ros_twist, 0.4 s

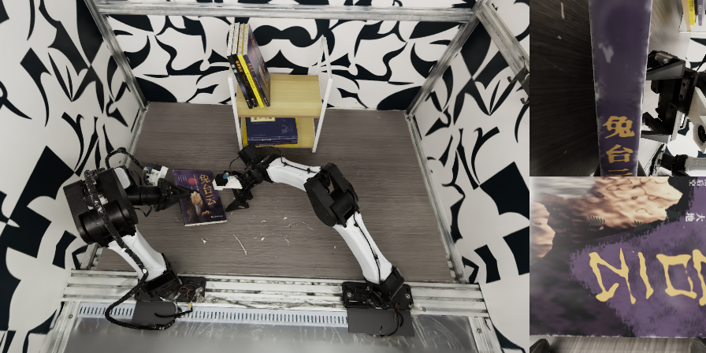R 303 177 13, -32 75 -59, 92 39 0, 90. L 285 304 66, 32 -80 -51, 19 -47 86, 12. Camera -125 38 904, 50 0 -86, 3 -100 2

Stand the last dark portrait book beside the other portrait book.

right_twist: {linear: {x: 0.012, y: -0.031, z: 0.063}, angular: {x: 0.03, y: 0.00, z: 0.02}}
right_gripper: {position: 0.090}
left_twist: {linear: {x: -0.011, y: 0.004, z: 0.067}, angular: {x: -0.17, y: -0.06, z: -0.02}}
left_gripper: {position: 0.000}
